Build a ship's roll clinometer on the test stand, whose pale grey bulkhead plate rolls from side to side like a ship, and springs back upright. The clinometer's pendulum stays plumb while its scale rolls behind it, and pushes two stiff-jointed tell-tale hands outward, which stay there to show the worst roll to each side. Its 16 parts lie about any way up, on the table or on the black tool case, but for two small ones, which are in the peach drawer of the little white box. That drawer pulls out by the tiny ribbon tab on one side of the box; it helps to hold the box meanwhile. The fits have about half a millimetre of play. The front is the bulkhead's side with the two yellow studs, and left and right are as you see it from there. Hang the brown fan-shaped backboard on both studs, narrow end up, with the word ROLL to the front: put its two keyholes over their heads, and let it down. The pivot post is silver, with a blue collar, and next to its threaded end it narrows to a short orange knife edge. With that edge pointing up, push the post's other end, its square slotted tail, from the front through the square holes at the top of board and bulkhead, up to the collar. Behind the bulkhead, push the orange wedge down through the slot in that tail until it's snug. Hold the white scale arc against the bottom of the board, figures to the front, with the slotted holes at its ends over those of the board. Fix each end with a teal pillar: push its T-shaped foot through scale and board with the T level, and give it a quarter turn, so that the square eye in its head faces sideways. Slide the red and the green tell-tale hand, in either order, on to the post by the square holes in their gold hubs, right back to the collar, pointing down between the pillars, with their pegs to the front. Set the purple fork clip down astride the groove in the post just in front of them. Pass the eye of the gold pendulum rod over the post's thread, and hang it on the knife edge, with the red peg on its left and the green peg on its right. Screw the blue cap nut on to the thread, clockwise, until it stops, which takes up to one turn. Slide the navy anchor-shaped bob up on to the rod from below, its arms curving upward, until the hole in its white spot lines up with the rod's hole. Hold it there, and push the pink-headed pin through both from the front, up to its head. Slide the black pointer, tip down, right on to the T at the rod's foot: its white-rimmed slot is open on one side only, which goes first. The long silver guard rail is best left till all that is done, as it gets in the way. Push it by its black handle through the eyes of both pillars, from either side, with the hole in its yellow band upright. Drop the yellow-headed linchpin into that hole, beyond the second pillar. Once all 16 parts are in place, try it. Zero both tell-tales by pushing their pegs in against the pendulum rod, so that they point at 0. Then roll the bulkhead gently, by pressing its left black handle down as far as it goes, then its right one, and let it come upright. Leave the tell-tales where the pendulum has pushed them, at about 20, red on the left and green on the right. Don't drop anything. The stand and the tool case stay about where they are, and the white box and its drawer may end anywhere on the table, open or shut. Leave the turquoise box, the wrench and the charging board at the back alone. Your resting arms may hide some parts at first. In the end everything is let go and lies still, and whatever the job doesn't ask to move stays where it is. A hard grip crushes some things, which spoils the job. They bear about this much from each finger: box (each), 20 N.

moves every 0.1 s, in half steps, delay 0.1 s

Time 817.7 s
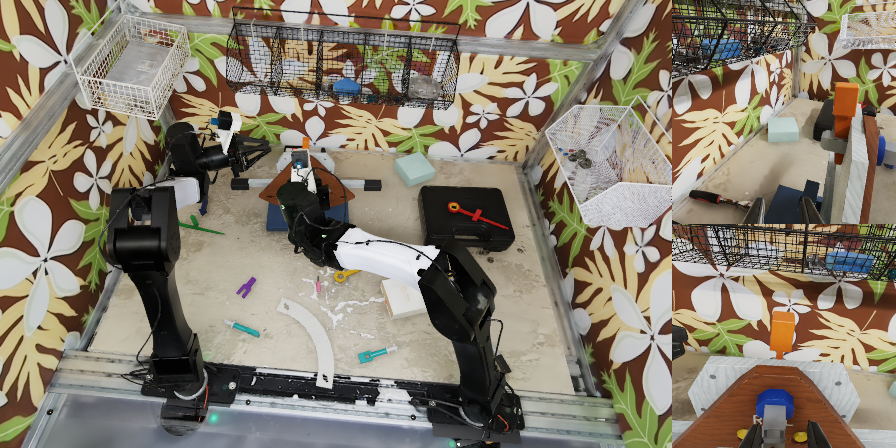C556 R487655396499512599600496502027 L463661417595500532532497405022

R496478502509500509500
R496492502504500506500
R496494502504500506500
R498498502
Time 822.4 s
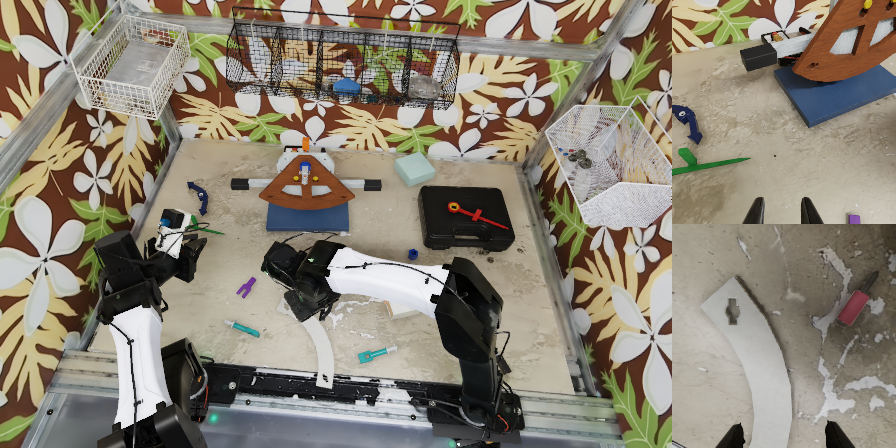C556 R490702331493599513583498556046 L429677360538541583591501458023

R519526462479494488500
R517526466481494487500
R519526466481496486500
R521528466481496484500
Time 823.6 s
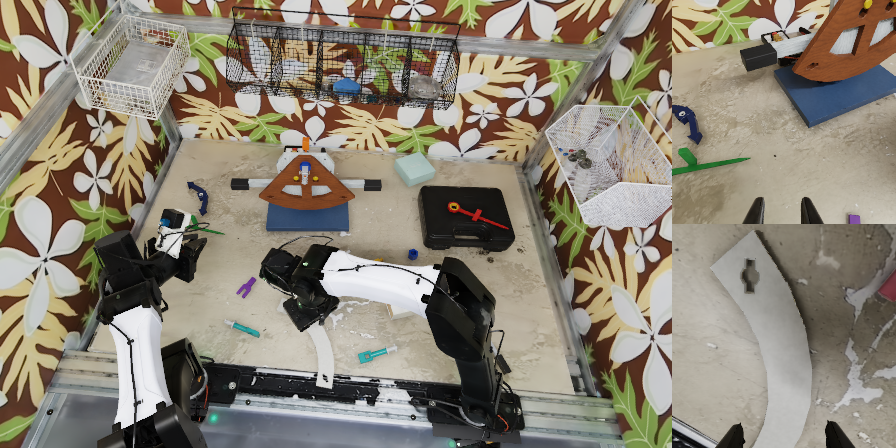C556 R490705326495600503581502559046 L429677360538541583591501458023

R517512485491500491500
R513508491495500492500
R508504495
hold
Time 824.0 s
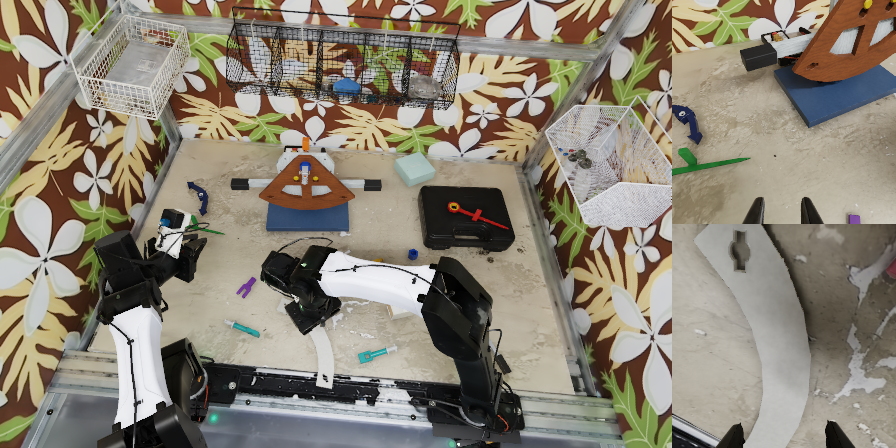C556 R492707324499600500581501559046 L429677360538541583591501458023

hold
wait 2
R498512502
R496522502
R496536504
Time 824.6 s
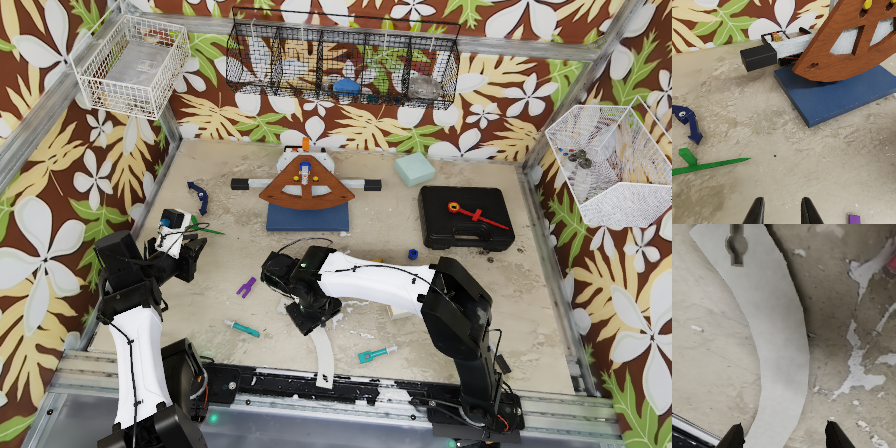C556 R493707324500600500581500559046 L429677360538541583591502458023

R498546502
R502546502
R500534502
R498528504
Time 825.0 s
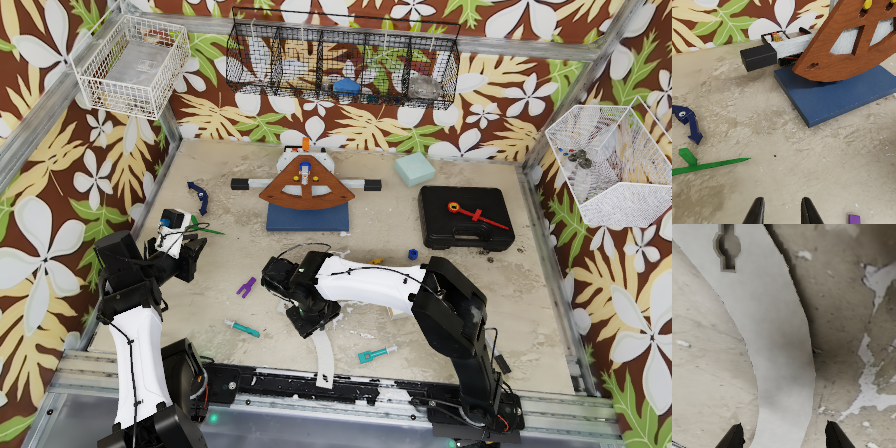C556 R492713324501600499581500559046 L429677360538541583591502458023

R498524504
R502528502
R504530502
R504524502
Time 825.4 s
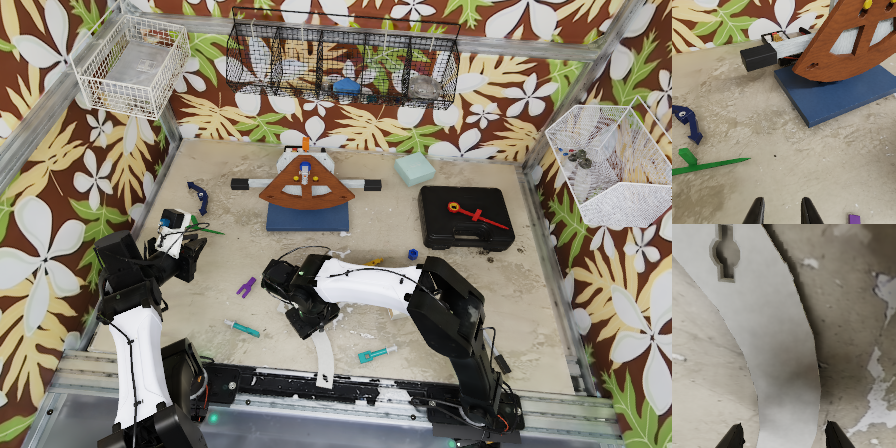C556 R492715324499600500581501559046 L429677360538541583591502458023

R504522502
R504522502
R506520502
R506516502
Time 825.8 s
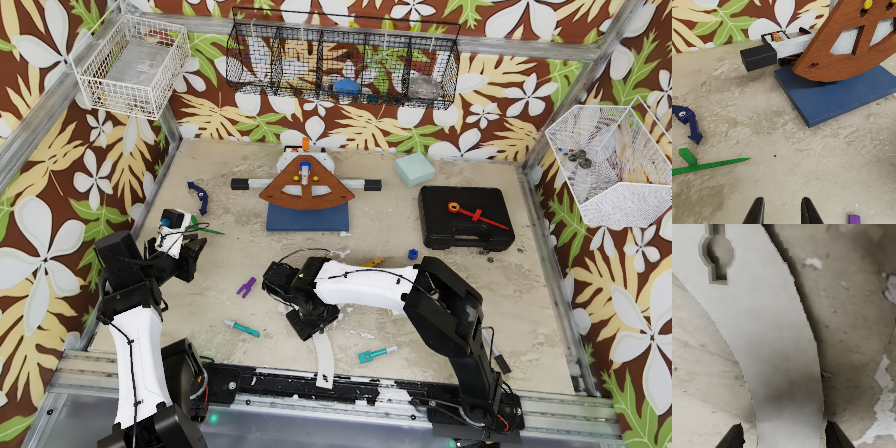C556 R492717324499600500581501559046 L429677360538541583591502458023

R504512502
R506510502
R506510502
R506510502
R506508502
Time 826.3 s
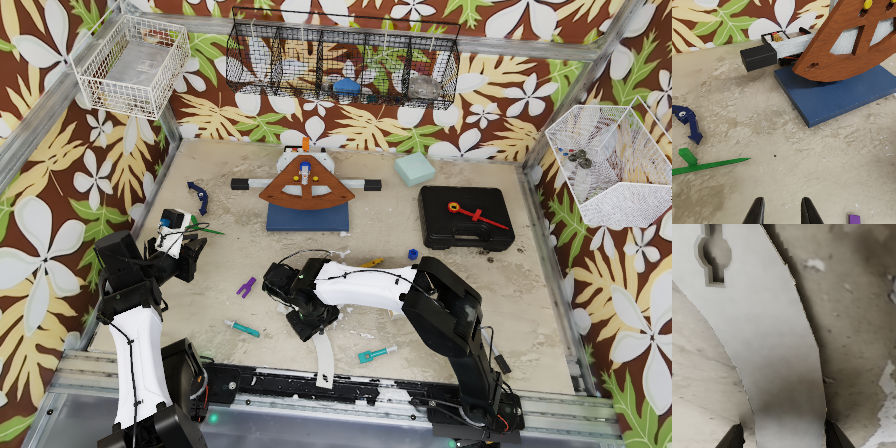C556 R492718324499600500581501559046 L429677360538541583591502458023

R504506502
R502504502
hold
hold
